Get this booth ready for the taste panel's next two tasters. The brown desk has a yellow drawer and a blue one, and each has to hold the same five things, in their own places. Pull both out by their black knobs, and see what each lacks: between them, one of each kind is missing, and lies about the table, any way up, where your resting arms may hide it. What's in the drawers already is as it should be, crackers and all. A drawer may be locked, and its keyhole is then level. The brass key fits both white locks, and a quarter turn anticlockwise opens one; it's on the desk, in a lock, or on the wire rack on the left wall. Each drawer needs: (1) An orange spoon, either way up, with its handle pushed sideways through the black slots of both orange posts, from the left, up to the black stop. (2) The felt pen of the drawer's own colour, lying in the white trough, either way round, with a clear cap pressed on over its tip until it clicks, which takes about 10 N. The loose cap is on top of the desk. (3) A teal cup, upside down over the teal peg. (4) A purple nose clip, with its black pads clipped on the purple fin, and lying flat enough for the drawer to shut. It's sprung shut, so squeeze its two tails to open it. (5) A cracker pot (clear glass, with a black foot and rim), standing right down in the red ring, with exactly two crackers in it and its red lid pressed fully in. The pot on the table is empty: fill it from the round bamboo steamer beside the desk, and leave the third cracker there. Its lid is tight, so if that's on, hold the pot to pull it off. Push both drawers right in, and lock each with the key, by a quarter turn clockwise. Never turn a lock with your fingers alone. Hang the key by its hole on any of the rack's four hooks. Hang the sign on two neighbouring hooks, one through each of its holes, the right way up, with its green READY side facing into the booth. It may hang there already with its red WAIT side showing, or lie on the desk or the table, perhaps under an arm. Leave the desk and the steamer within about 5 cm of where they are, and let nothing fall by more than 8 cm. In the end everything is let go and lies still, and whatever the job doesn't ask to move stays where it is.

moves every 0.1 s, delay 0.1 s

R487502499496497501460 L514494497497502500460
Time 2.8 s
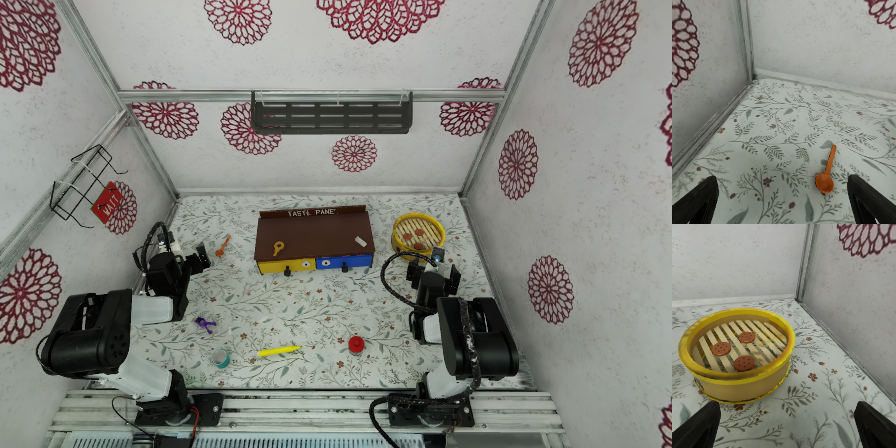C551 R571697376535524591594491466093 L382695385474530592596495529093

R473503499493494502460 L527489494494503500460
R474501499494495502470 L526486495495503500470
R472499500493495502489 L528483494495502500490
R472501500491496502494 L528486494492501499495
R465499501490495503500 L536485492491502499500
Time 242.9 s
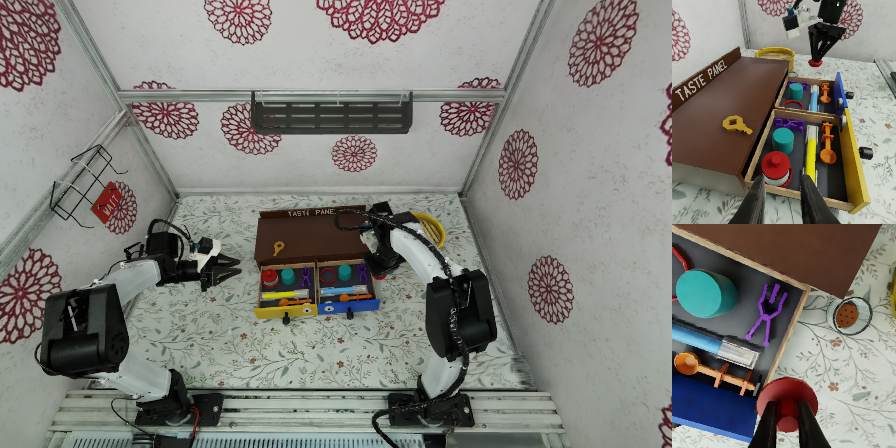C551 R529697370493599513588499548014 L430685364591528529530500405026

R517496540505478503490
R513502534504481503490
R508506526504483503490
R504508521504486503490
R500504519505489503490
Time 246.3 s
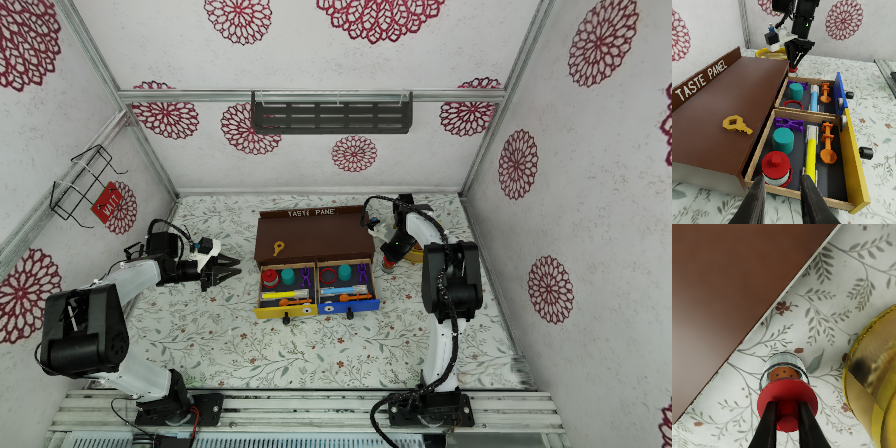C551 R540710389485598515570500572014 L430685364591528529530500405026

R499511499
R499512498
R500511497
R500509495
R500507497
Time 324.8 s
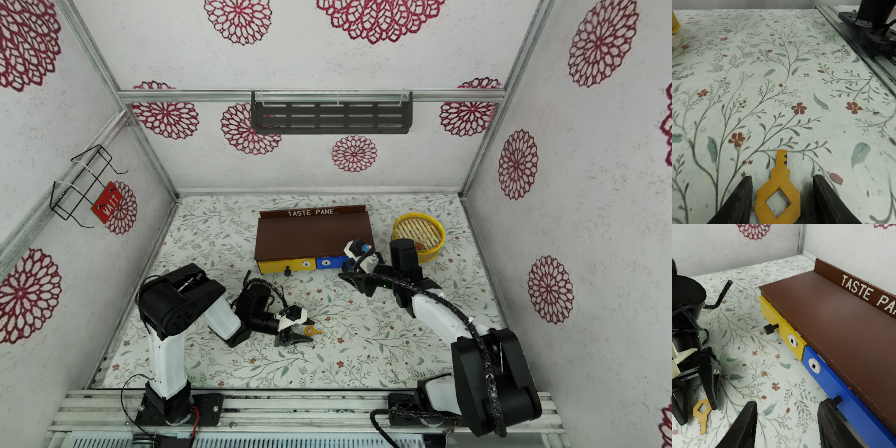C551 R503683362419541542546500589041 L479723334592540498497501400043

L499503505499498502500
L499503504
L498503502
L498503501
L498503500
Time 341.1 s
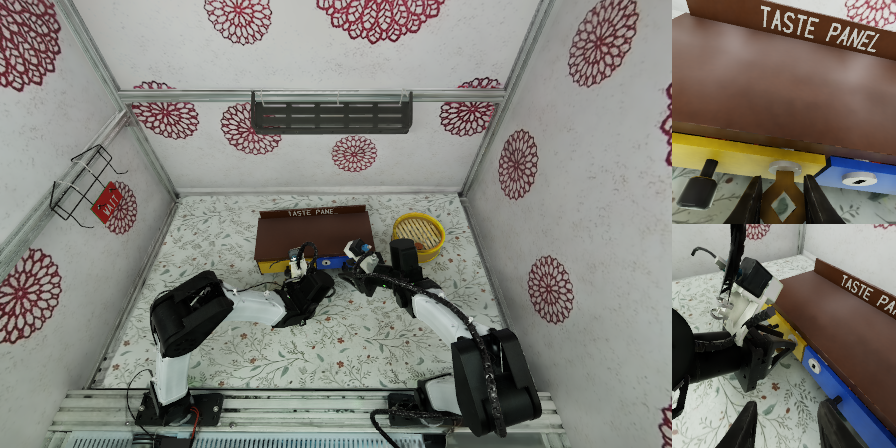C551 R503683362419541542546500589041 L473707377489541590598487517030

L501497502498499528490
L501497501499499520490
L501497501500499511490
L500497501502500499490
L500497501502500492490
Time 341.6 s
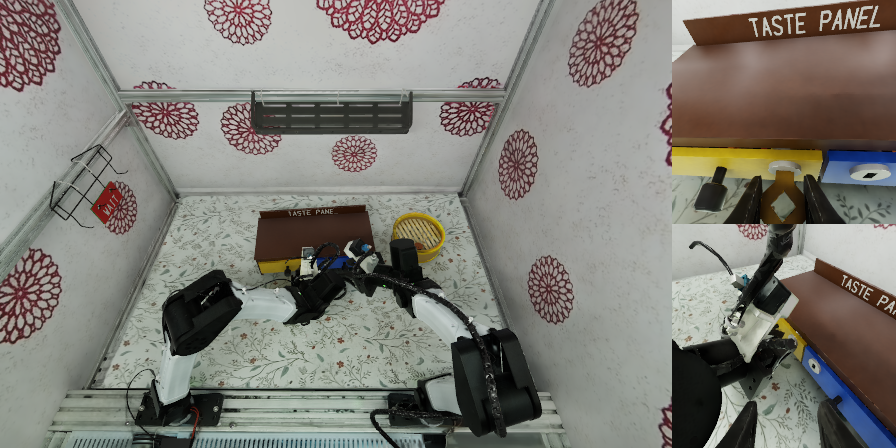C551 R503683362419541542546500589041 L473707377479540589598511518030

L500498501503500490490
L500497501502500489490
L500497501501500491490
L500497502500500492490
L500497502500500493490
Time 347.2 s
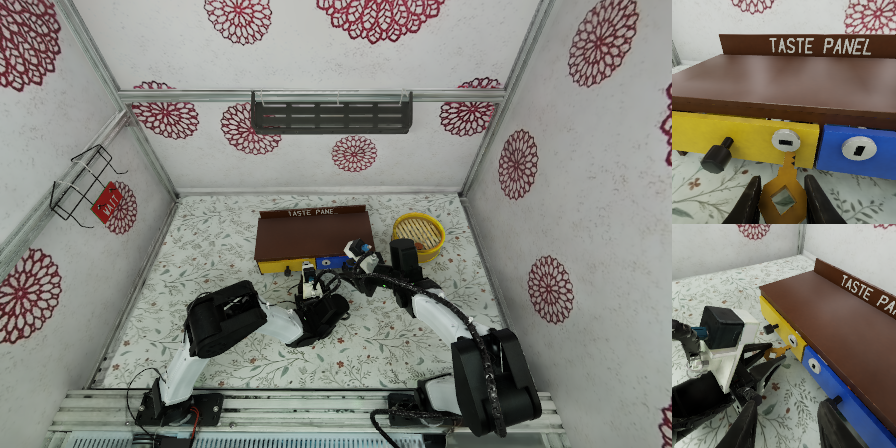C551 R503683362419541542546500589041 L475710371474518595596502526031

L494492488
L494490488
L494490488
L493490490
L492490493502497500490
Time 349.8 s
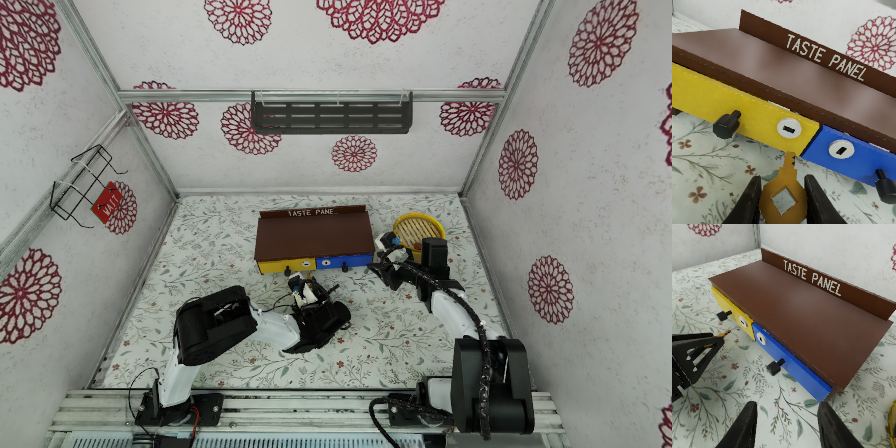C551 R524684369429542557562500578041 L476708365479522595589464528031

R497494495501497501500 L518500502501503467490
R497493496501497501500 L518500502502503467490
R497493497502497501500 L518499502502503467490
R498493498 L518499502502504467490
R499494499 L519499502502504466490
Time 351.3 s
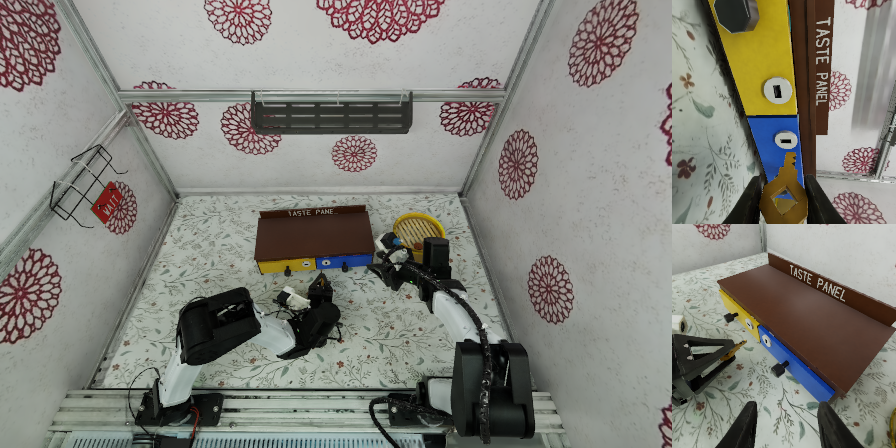C551 R523682368427541555560499580041 L487707366504519598509402519031

L510508511500505491490
L509508512500504494490
L507509514500504495490
L508509515500504496490
L510506512500504496490
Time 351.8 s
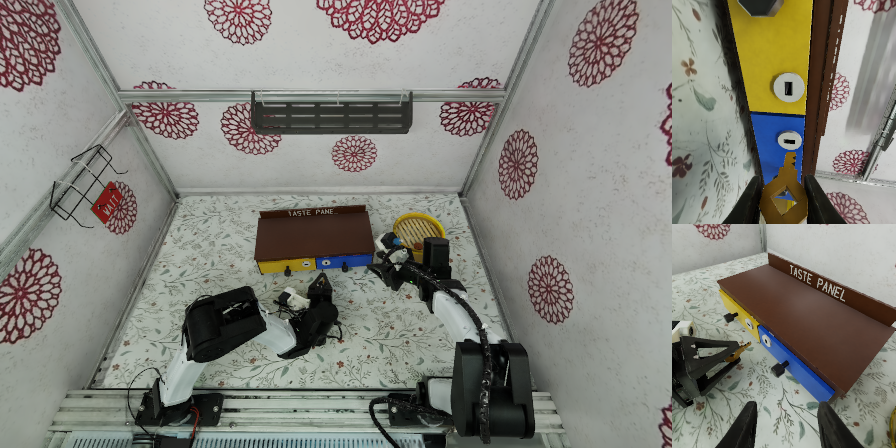C551 R523682368427541555560499580041 L487708368506519598502402518031

L511505510500504496490
L511504507500505497490
L510505506500504497490
L509505506500504497490
L509505506500504498490
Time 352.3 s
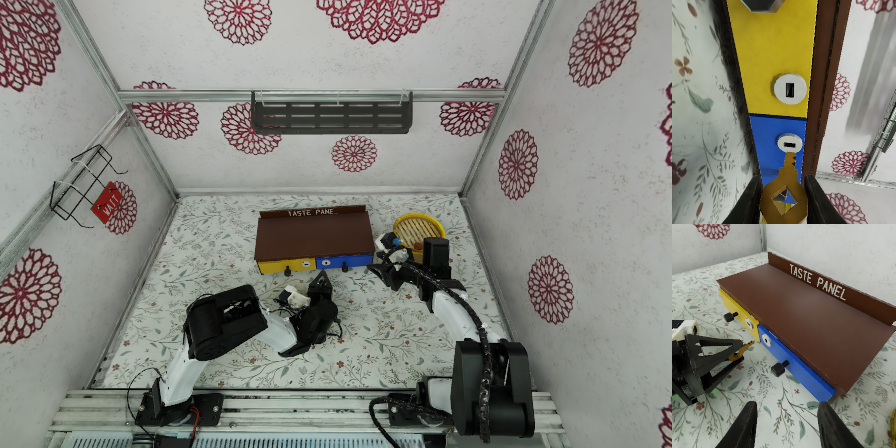C551 R523682368427541555560499580041 L488708369507518598501402518031

L507505505500504498490
L505502504
L504500502
L503498501
hold
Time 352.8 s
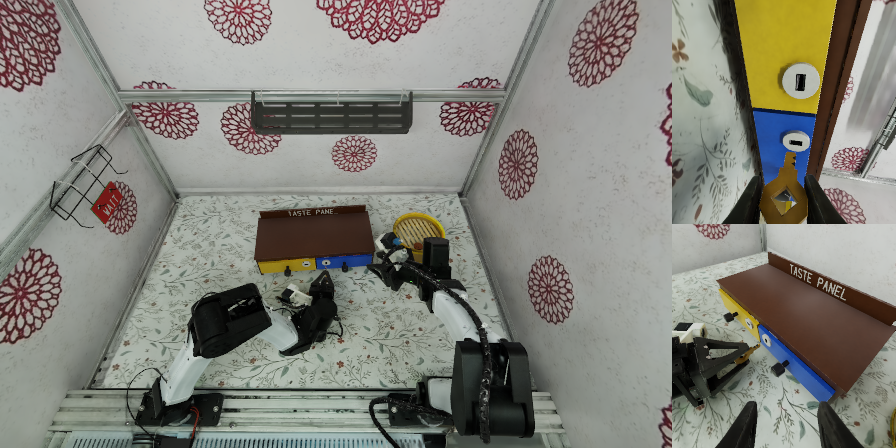C551 R523682368427541555560499580041 L490709371511518598499402519031

hold
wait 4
L499501502
L499501506500498501490
L500502508
L499502509
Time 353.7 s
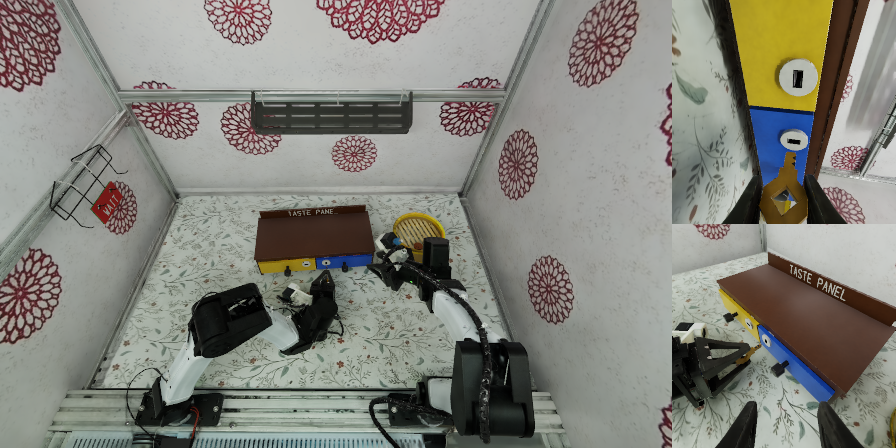C551 R523682368427541555560499580041 L490709371511518598499402518031

L498502505
L498503503
L499502501
L499502501
L499502501
L499502500
L499502500
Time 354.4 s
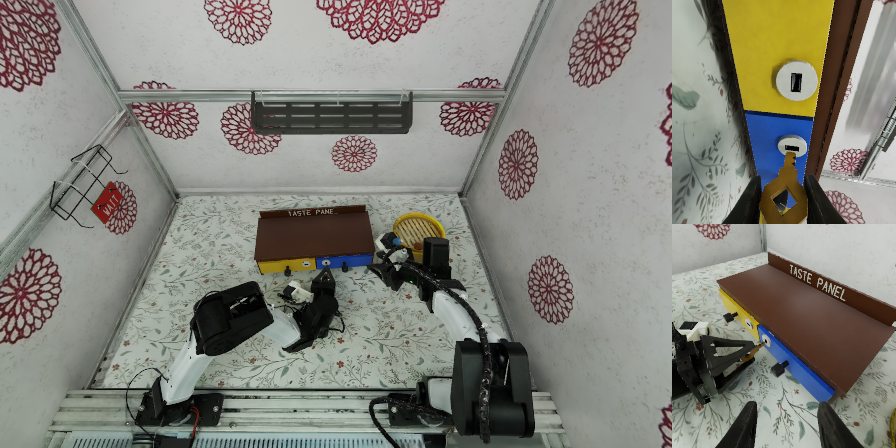C551 R523682368427541555560499580041 L490709373509518598499402518031

hold
hold
L499500501
L500499502
hold
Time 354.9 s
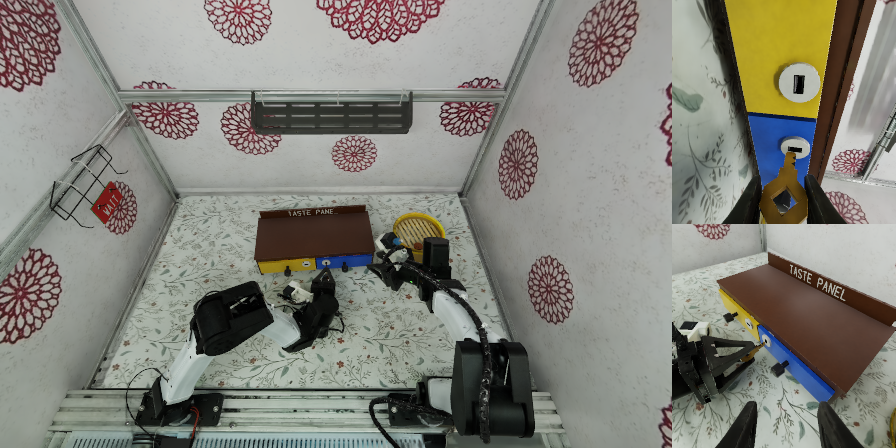C551 R523682368427541555560499580041 L490710373509518598500402518031

hold
hold
hold
hold
L501499500
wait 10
L500499501
L500498502
L500498502
L500499502
hold
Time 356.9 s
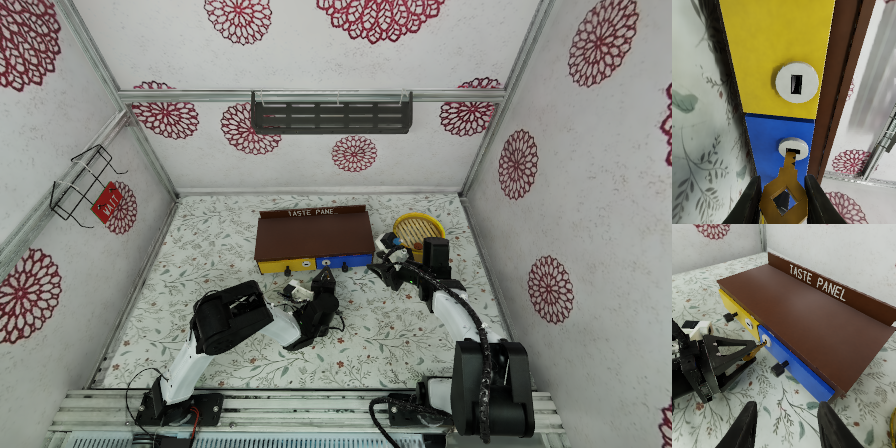C551 R523682368427541555560499580041 L490709374509518598500402518031

hold
hold
L499499501
L499499502
L499499502
L500499502
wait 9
L500499502
L500499502
L499499502
L499499502
L499499502
L499499502
L499499502
L499499502
L499499502
L500499502
L500499502
L499499502
L499499502
L499499502
L498496502
L496492502
L497491503
L497489503
L495491503
L493492503
L495492503
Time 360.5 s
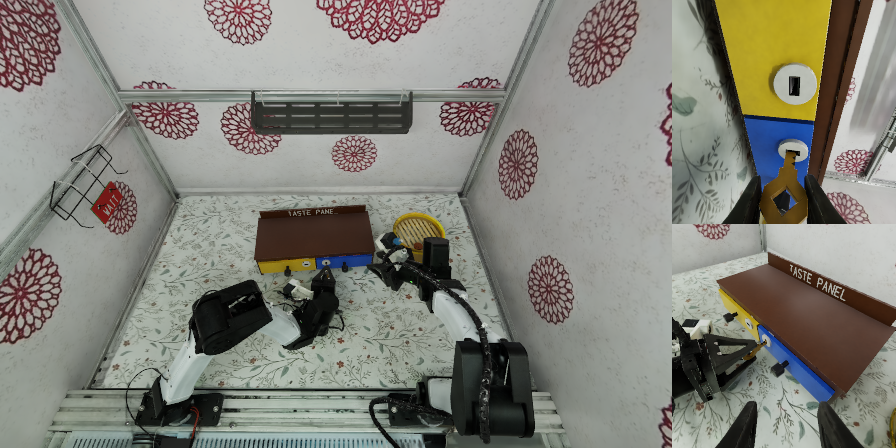C551 R523682368427541555560499580041 L490709374509519598501402519031

L496493504
L498495505
L499498505
L500499506
L499499507
L499498507
L499498507
L501500503
L502501496
L502501495
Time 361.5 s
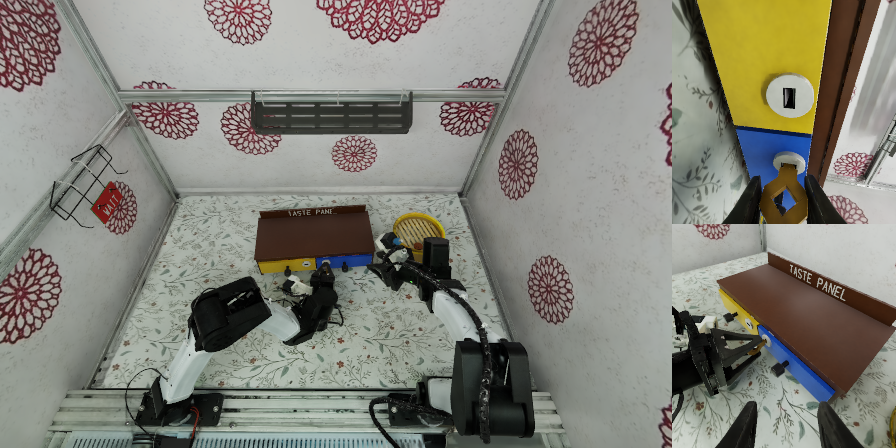C551 R523682368427541555560499580041 L489709377509519598500402520031

L502501495
L500501497
L499500498
L499501498
L499501498
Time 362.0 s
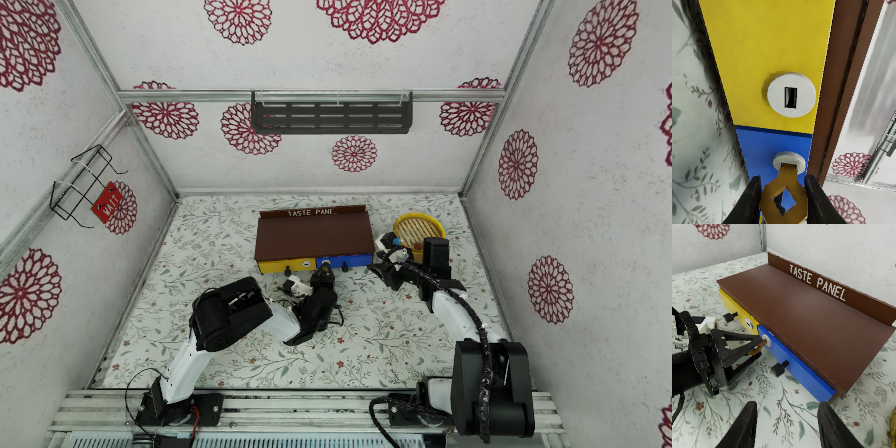C551 R523682368427541555560499580041 L489709377509519598499402519031

L499500498
L499500498
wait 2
L499501500
L498501502
L498501506
L498501510
L498501510
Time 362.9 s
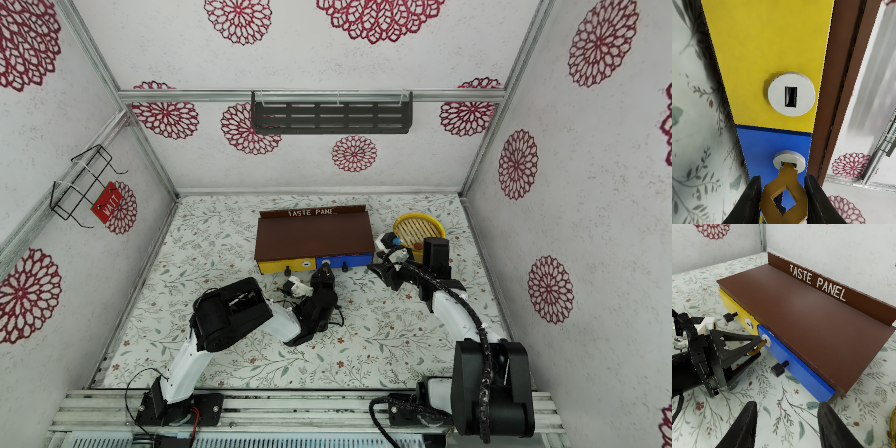C551 R523682368427541555560499580041 L489709377509518598499402518031

L500501508
L500501507499500508490
L500501506498500516490
L500501506497500523490
L500501505496500527490
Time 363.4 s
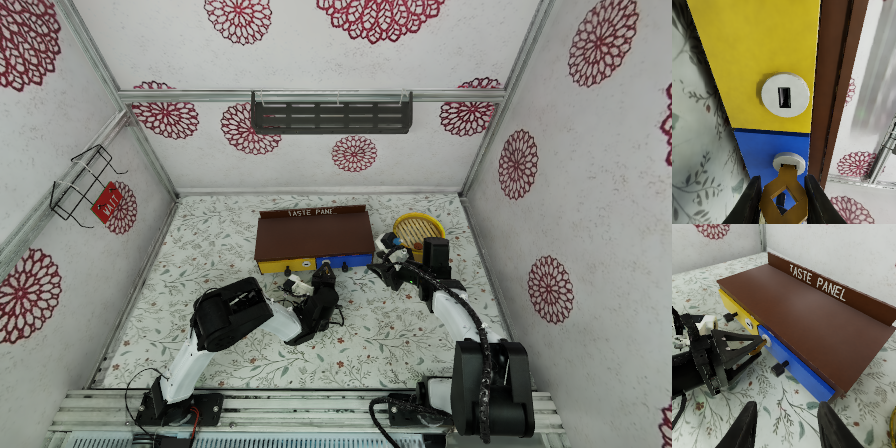C551 R523682368427541555560499580041 L489709378507518598504402518031

L500500504495500529490
L499500504495500530490
L499500504494501531490
L500500503494502532490
L499500503493502532490
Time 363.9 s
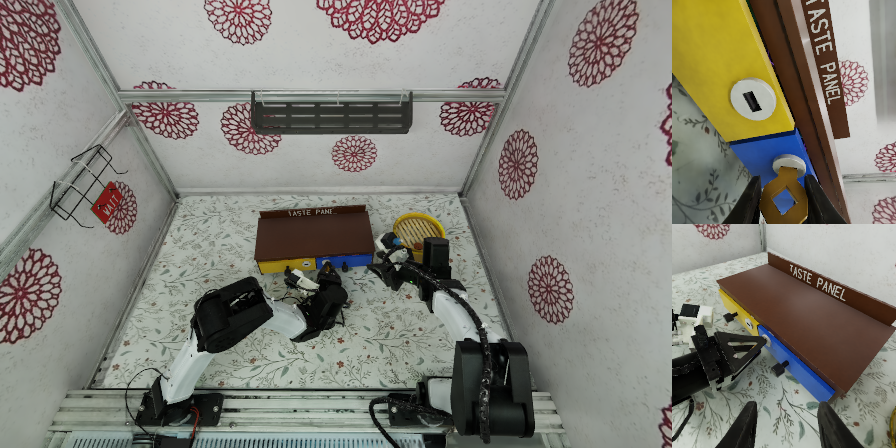C551 R523682368427541555560499580041 L489709378498521598537409521031

L500499503493502532490
L499499503493502532490
L500499503493502532490
L500499503493501531490
L500499503494501531490
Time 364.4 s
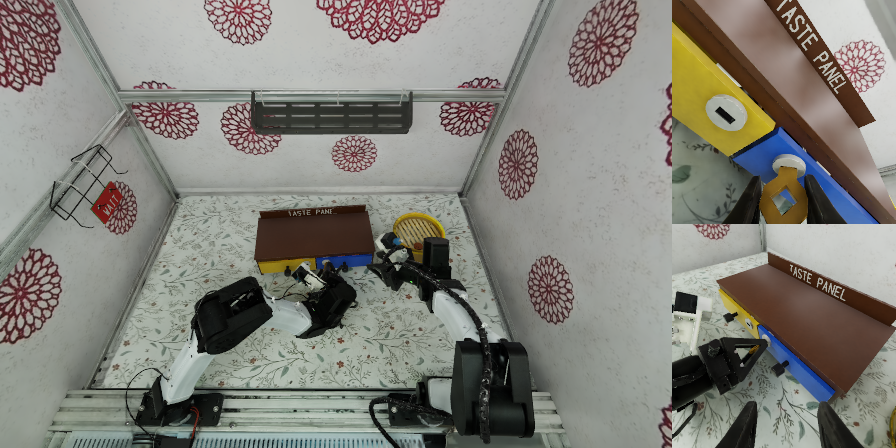C551 R523682368427541555560499580041 L489709378490524597566429525031

L499499504495500531490
L498499504495500530490
L498499504495499530490
L498499504495500530490
L498499504496499531490
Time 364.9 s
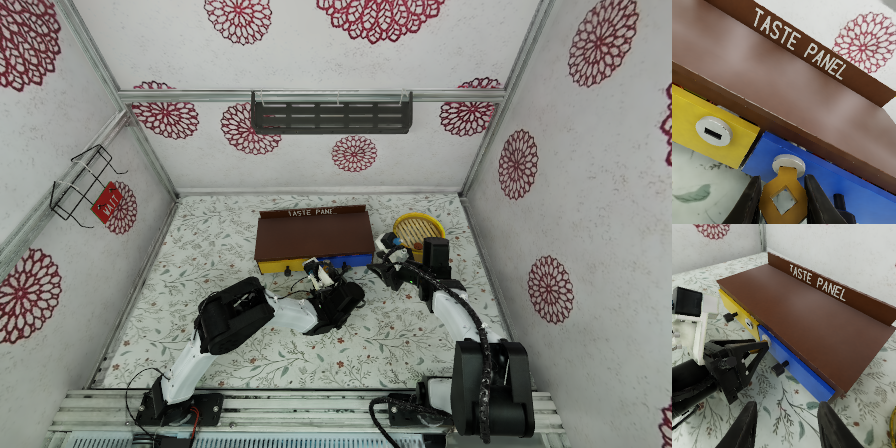C551 R523682368427541555560499580041 L489709378481523595587458527031

L498499504496499530490
L498499504496499531490
L498499504495499530490
L498499504495499531490
L498499505495499531490
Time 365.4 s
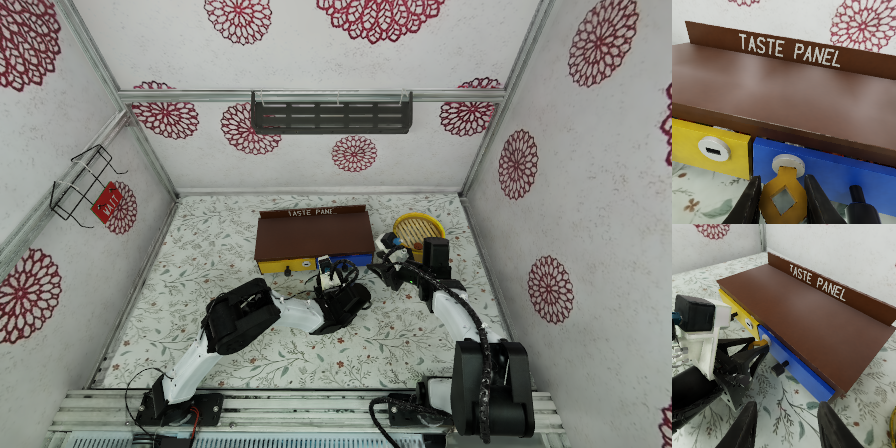C551 R523682368427541555560499580041 L489709378474518595596492528031

L498499504496499522490
L499499503497499514490
L499499503499500501490
L498499504500500493490
L498499504500499491490
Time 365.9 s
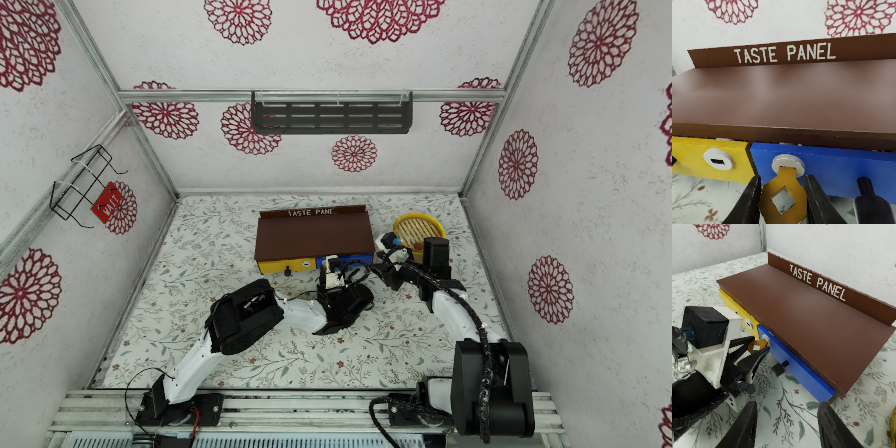C551 R523682368427541555560499580041 L489709378470515594595510528031

L499500503500500491490
L500499500499500493490
L500499497499501496490
L499499494498501497490
L499499491
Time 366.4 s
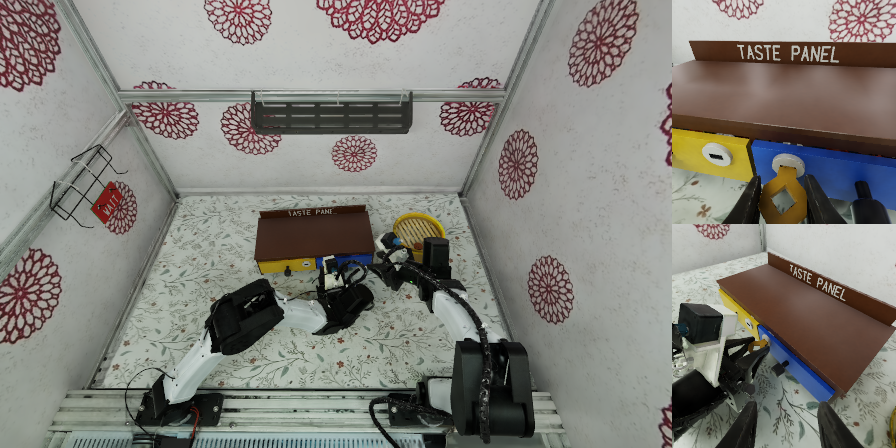C551 R523682368427541555560499580041 L489709378471516594596502529031

L499499486
L499499482497501501490
L499499485497501502490
L499499485496501502490
L498498487497501502490
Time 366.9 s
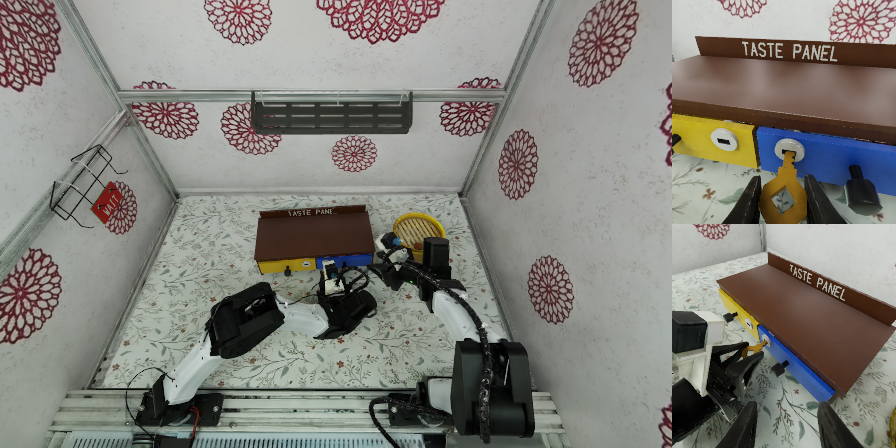C551 R523682368427541555560499580041 L489709374471515594595499530031

L496496489497500502490
L496493490
L495491491
L497489490
L497487492
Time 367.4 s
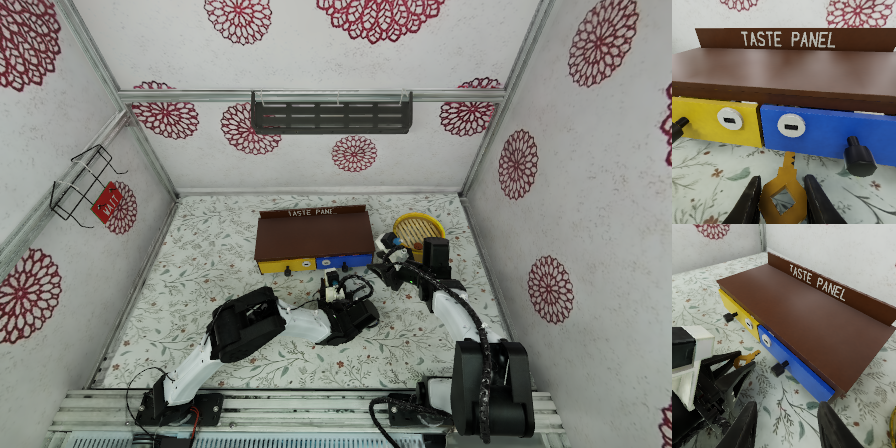C551 R523682368427541555560499580041 L490712369472518594596502528031

L497485496
L495485499
L495484500
L496484501
L496484501
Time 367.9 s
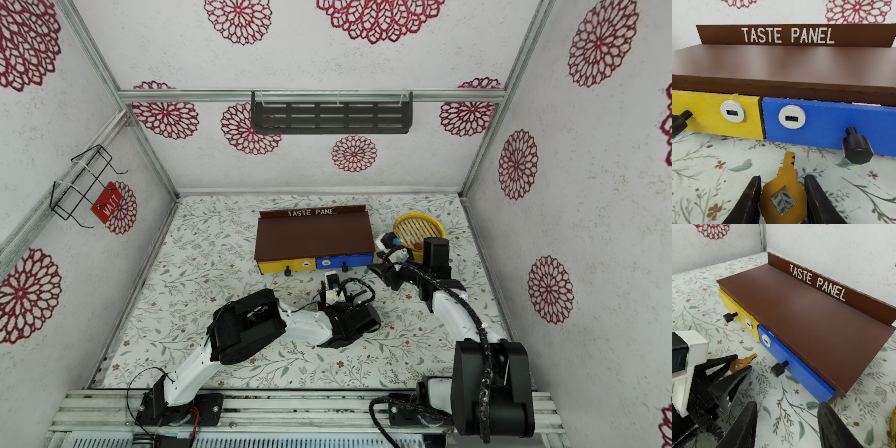C551 R523682368427541555560499580041 L490713367472519594596502528031

L497485501
L497490501
L497496500
L497502500
L498503500
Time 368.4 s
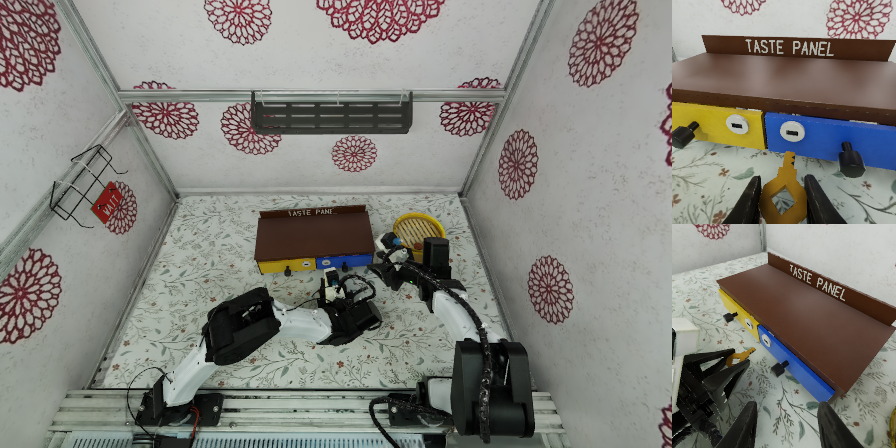C551 R523682368427541555560499580041 L490708367472518594596501529031

L499502500
L499502500
L499502500
L499502500
L500502500
L500502500
L500502500
L500502500
L500502500
L485497499499501505490
L471491498499501511490
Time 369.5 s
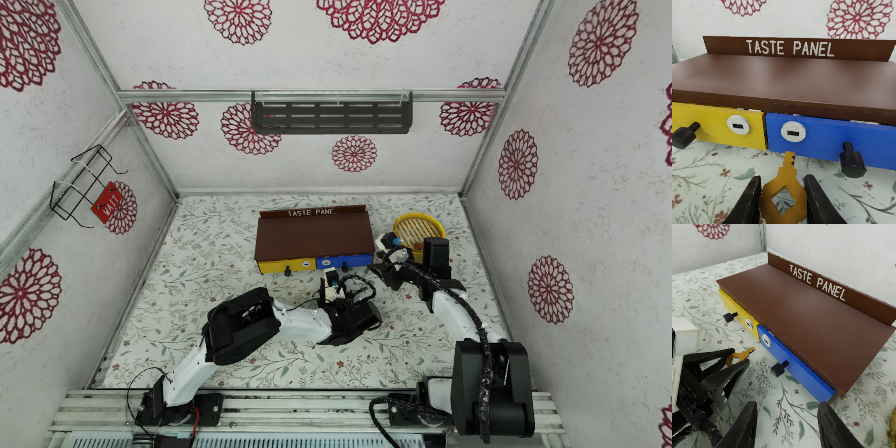C551 R523682368427541555560499580041 L490708367472518594596501529031

L471489498499501510490
L472478503501500509490
L471474505501500509490
L462475502500500513490
L472480503500500510490
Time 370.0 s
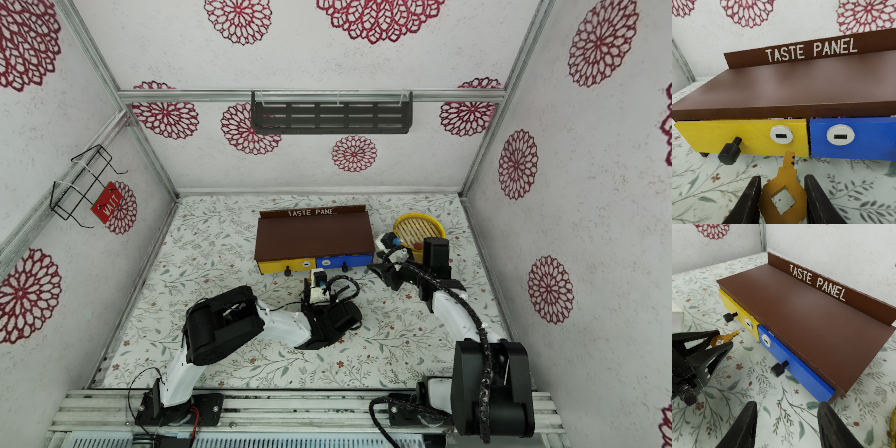C551 R523682368427541555560499580041 L478706366470515594595516527031

L473480503501501510490
L472480503500502511490
L463478502500502513490
L475478504500502509490
L477477504501503508490
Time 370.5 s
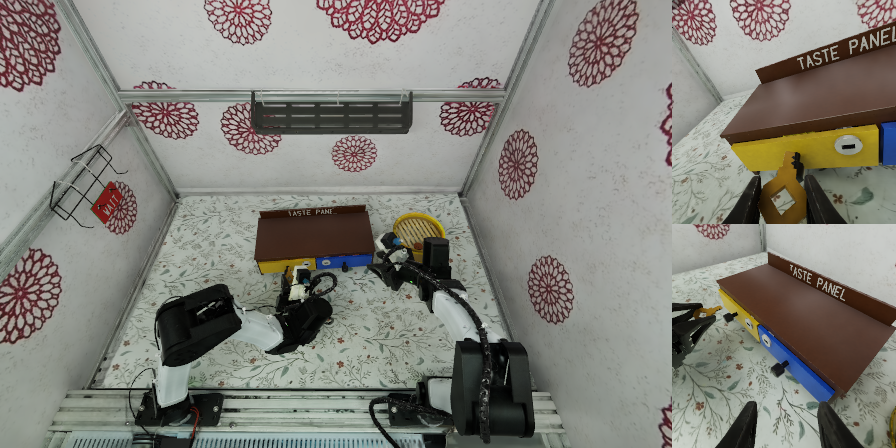C551 R523682368427541555560499580041 L460700365466510594589537528031

L476478504500504510490
L467479503499504512490
L478481505500505508490
L481479505500507508490
L480479504500508510490
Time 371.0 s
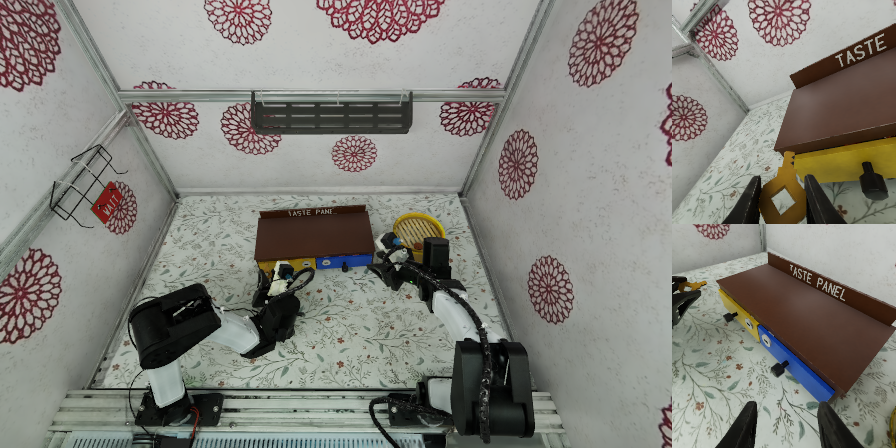C551 R523682368427541555560499580041 L446693365462506592581551530031

L471478503500508512490
L481481504501507509490
L483479505501508509490
L481479505501509511490
L472477504501509513490
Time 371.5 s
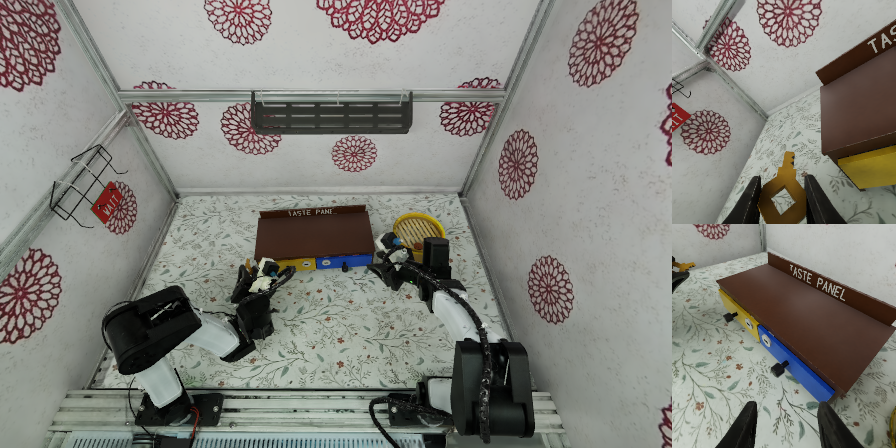C551 R523682368427541555560499580041 L433688364462503592571565528031

L481480504502509510490
L485479505502510510490
L483479505501511512490
L474477504501510514490
L484481504501511511490
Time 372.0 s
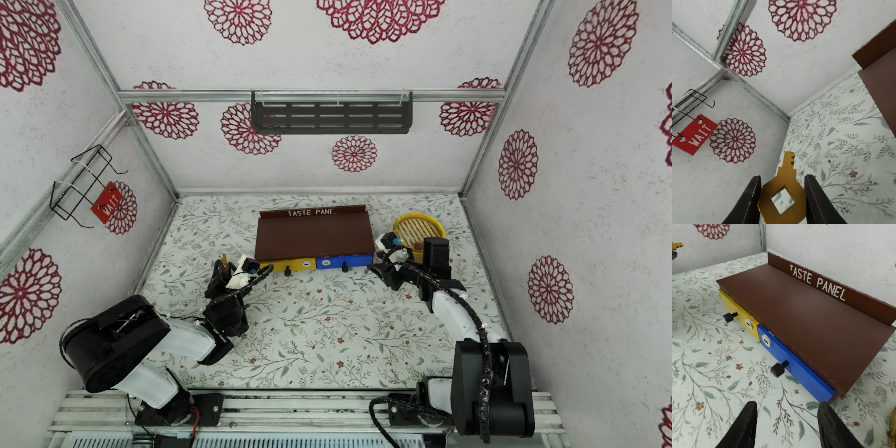C551 R523682368427541555560499580041 L419682364461499592561575527031

L488484505500512513490
L486486506498513515490
L478484504498512517490
L487486504499512514490
L491488506498513515490
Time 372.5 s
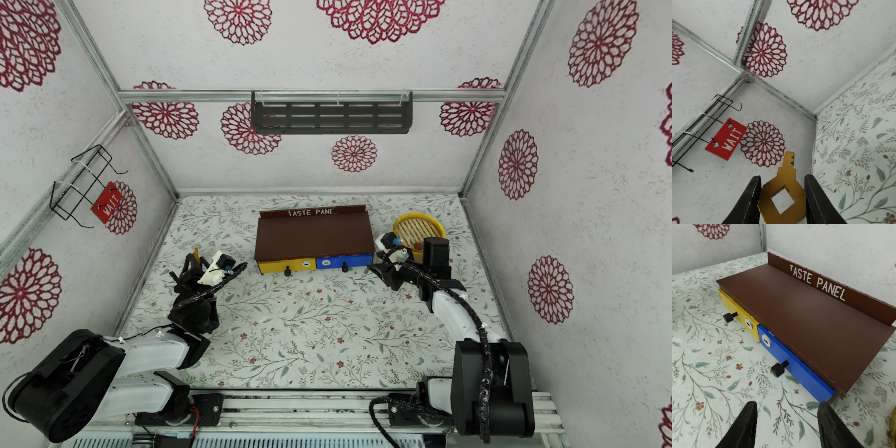C551 R523682368427541555560499580041 L401673363460492591547584528031

L489491507496514517490
L480486505497513518490
L490487505498513514490
L495489506498515514490
L493489508497516516490
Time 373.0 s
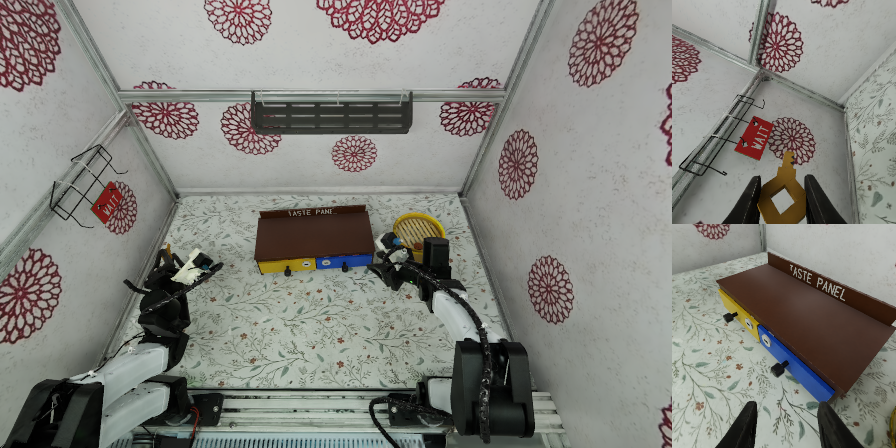C551 R523682368427541555560499580041 L387668362460488591533591526031

L482481506498514517490
L491478506501514514490
L495472509502516515490
L492470509503517516490
L482467508503515518490
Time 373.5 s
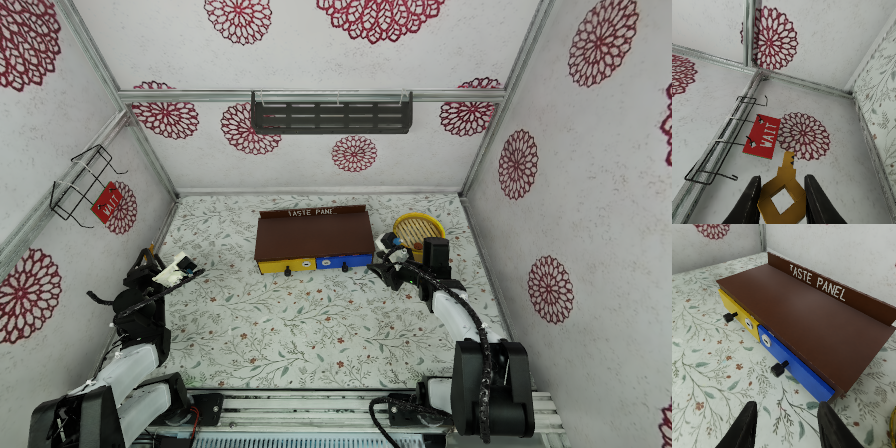C551 R523682368427541555560499580041 L375667362465490593517597517031

L491471508503514515490
L494470509503516516490
L491469507503515517490
L484468506503513518490
L488468505504513518490
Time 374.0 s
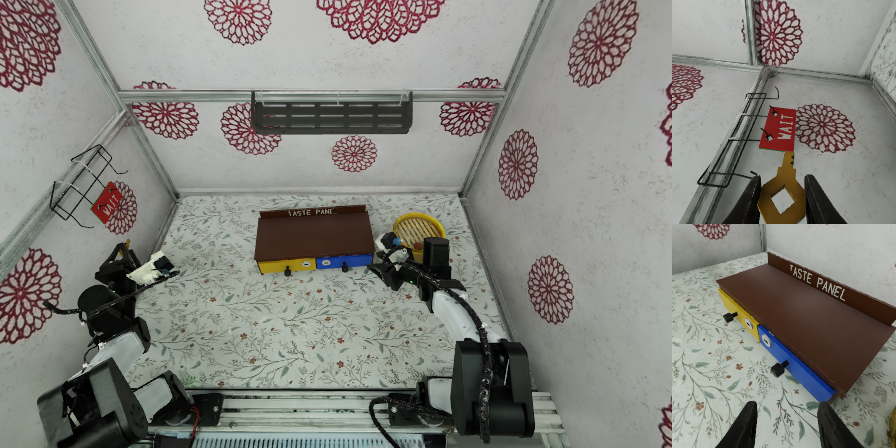C551 R523682368427541555560499580041 L361662362469489594504599513031

L502472506505514515490
L504474506505513513490
L504475505505512512490
L499475504505510512490
L500476503505509511490
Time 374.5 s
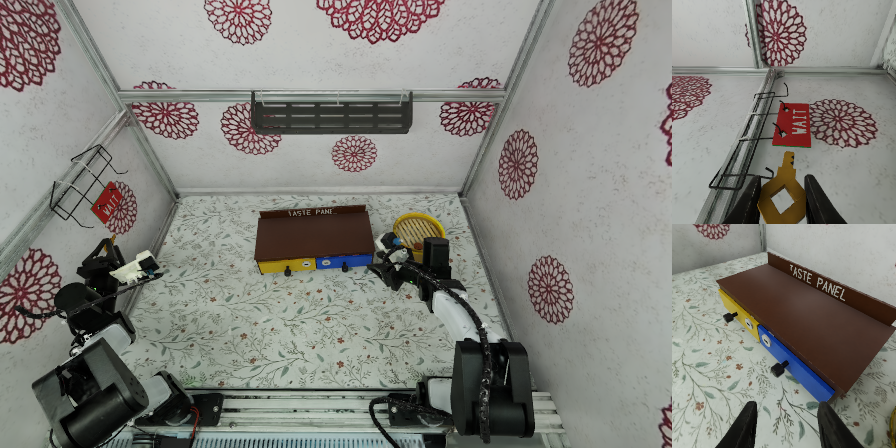C551 R523682368427541555560499580041 L355658363474486596494599512031

L502479503504509510490
L502480503504508510490
L501481503504508509490
L501482503504508509490
L502482503503508508490
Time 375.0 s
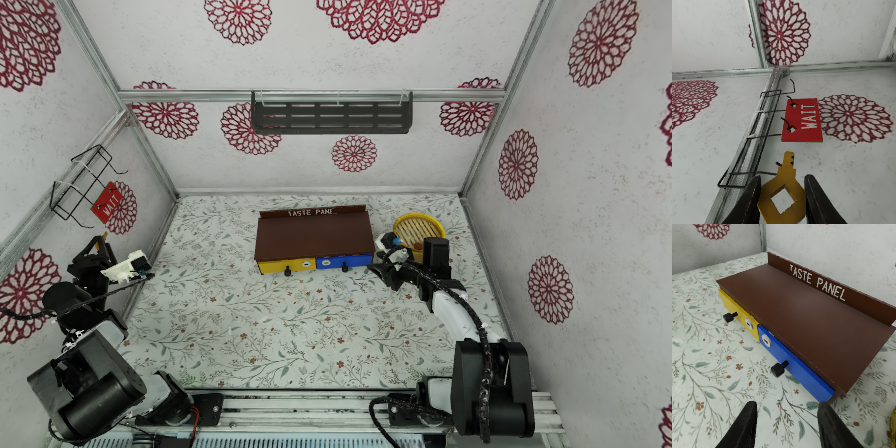C551 R523682368427541555560499580041 L351655363477485596488598513031

L505483503503508507490
L507484503503507506490
L508488503503507505490
L507489503503507504490
L507489503503507504490
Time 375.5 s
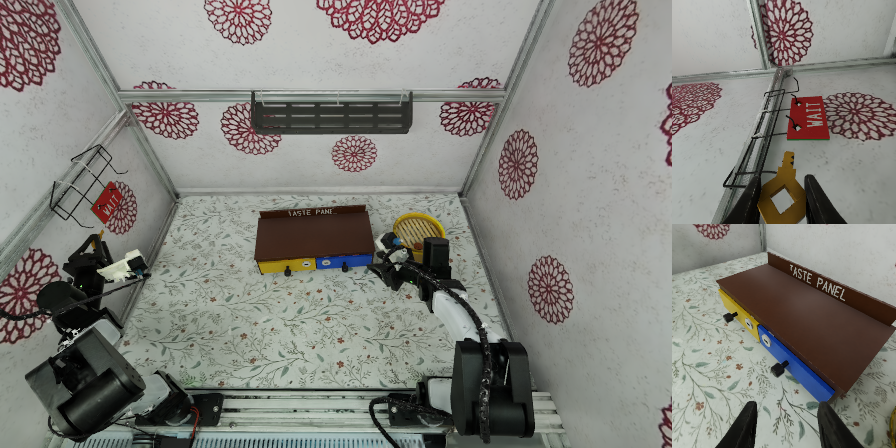C551 R523682368427541555560499580041 L350654363478484596485598513031

L507489503503506504490
L506489502503505504490
L505491501502504503490
L503495501501503501490
hold
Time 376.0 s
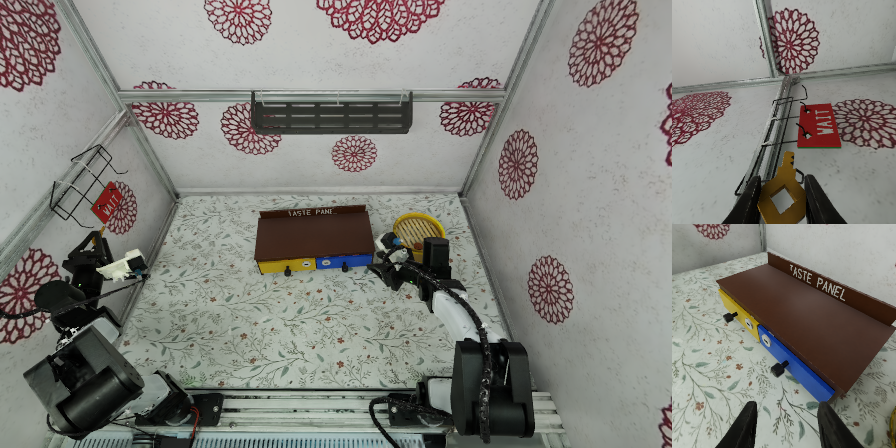C551 R523682368427541555560499580041 L352651363484480597481597517031

hold
L499502500
L499502500
L499502500
L499502500
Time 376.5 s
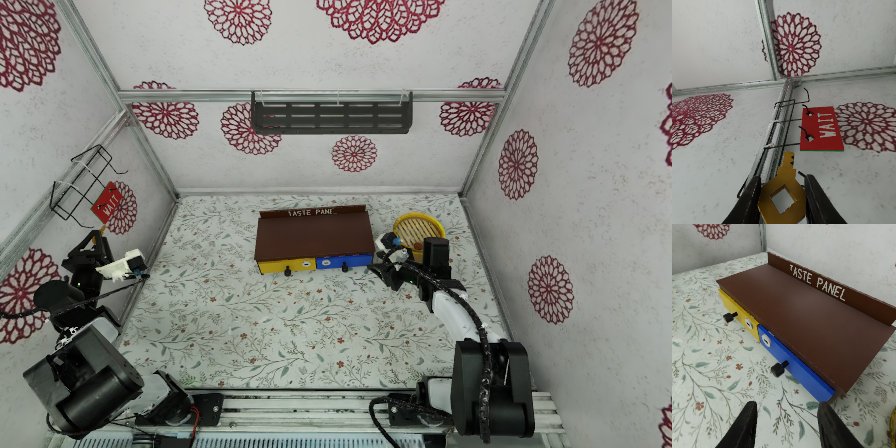C551 R523682368427541555560499580041 L352650364485480597482597517031

L499502500
L499502500
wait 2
L495502510
L492503517498500499490
L490502522
L494500519498500500490
L495499515
L494499511
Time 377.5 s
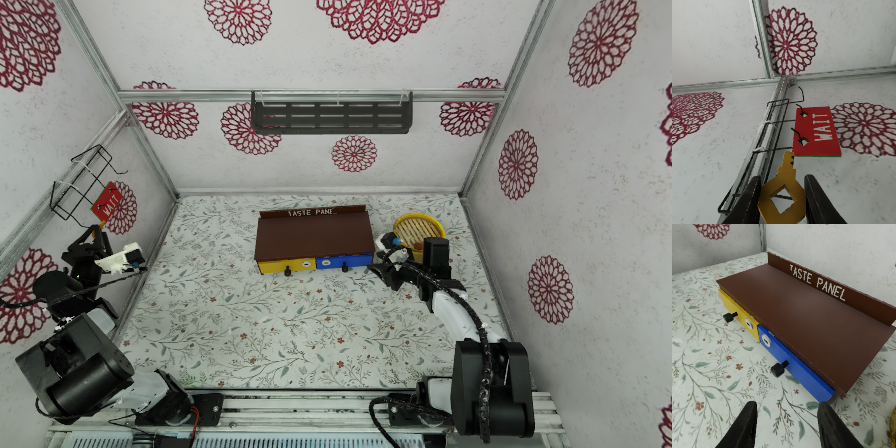C551 R523682368427541555560499580041 L349651369485482597484598515031

L493500510
L494500509
L494499508
L494498507
L494498507
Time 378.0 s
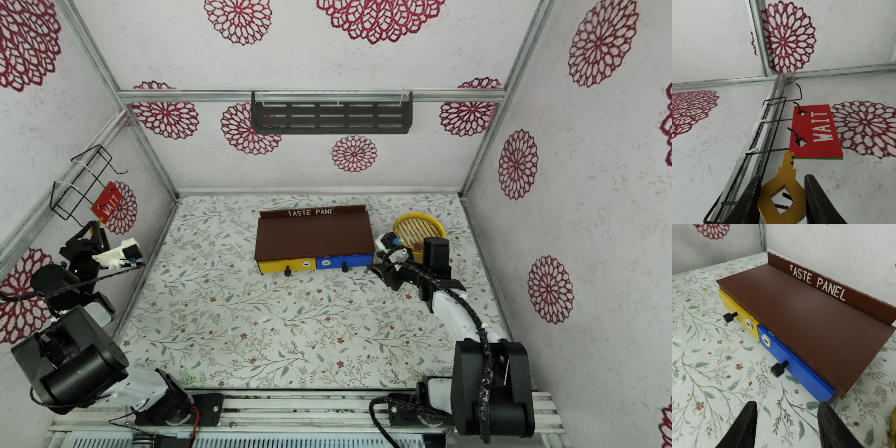C551 R523682368427541555560499580041 L346652372485483597485598514031

L497499505
L499499503
L501498502
L501498502
L501498502
L500498502
L501498501
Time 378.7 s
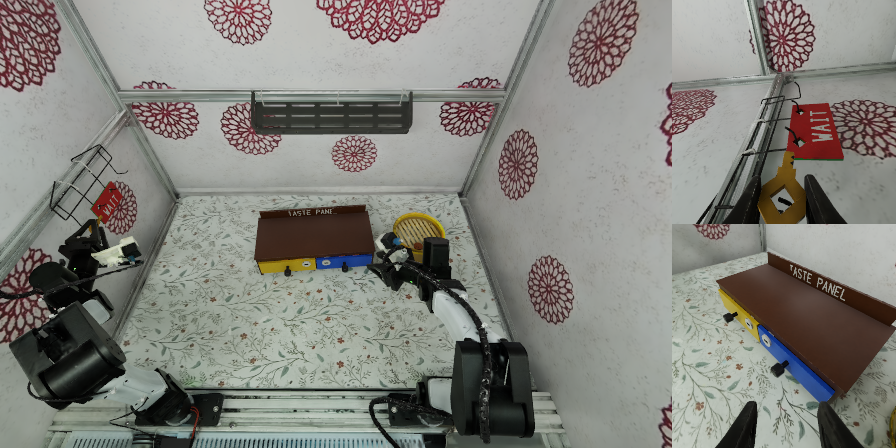C551 R523682368427541555560499580041 L344652373484484597485598514031

L501498501
L501498501
L501498501
L501498500
hold
